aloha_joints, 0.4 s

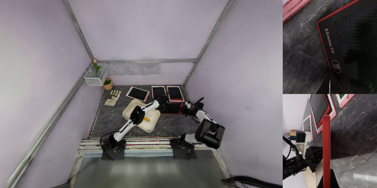R joints -30 79 41 -31 -52 15, 298 -322 116, 59 57 -57, -27 -52 -81, 5. L joints -54 152 139 -56 -1 -14, 353 -173 19, 20 -29 -94, -65 -75 9, 0. Camera -110 62 879, 63 -1 -78, -1 -100 0
[-0.945, 2.657, 2.432, -0.972, -0.016, -0.238, 0.00, -0.523, 1.382, 0.724, -0.539, -0.913, 0.270, 0.05]

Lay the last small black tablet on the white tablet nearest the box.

[-0.930, 2.408, 2.230, -0.931, -0.016, -0.230, 0.00, -0.565, 1.410, 0.726, -0.574, -1.029, 0.220, 0.00]
